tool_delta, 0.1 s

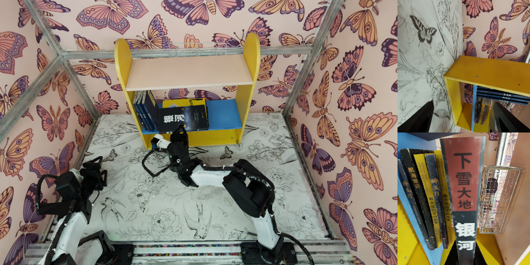R -82 648 556, 3 0 100, -1 -100 0, 13. L -412 727 427, 7 31 95, 2 -95 31, 75. Camera 882, -1 77 64, 100 1 0

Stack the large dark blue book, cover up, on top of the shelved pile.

R498503534497497503487 L500500500500500500499
